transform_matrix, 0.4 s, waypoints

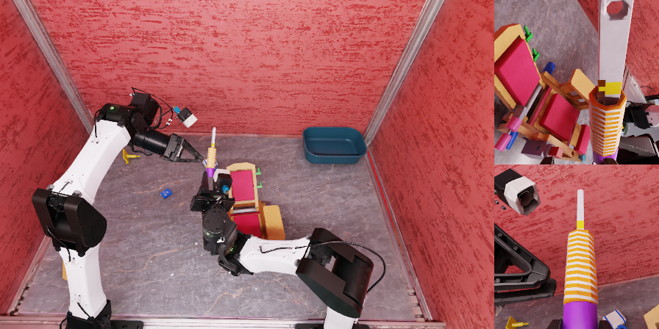R 337 34 259, 99 15 9, 17 -93 -34, 19. L 382 73 280, -4 -87 -49, -57 -38 73, 28. Camera -117 -55 872, 63 -1 -78, 1 -100 2
right matrix: -0.030 0.166 0.986 0.337 -0.347 -0.927 0.146 0.034 0.937 -0.338 0.085 0.259; gripper: 0.019
left matrix: 0.817 -0.575 -0.044 0.382 -0.313 -0.377 -0.872 0.073 0.484 0.726 -0.488 0.280; gripper: 0.028

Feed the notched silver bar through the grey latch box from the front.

right matrix: 0.170 0.186 0.968 0.285 -0.276 -0.934 0.228 0.018 0.946 -0.306 -0.108 0.240; gripper: 0.008
left matrix: 0.855 -0.516 -0.056 0.367 -0.324 -0.447 -0.834 0.093 0.405 0.731 -0.549 0.263
